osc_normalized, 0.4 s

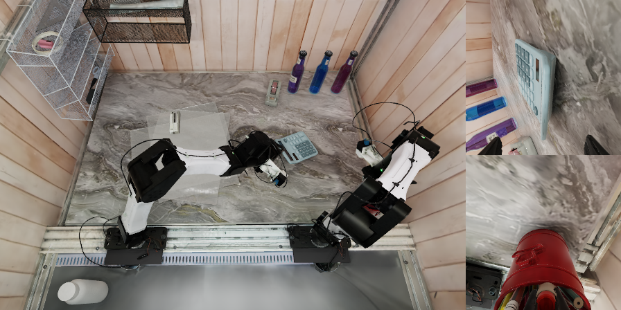R 144 -454 135, 2 0 -100, 31 -95 1, 10. L 277 -172 77, 40 -70 -59, -29 52 -80, 69. Camera -165 -12 924, 46 -1 -89, -1 -100 0

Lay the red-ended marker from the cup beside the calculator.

[0.124, 0.065, 0.221, -0.023, -0.028, -0.011, 0.85, 0.000, 0.000, 0.000, 0.000, 0.000, 0.000, -0.48]
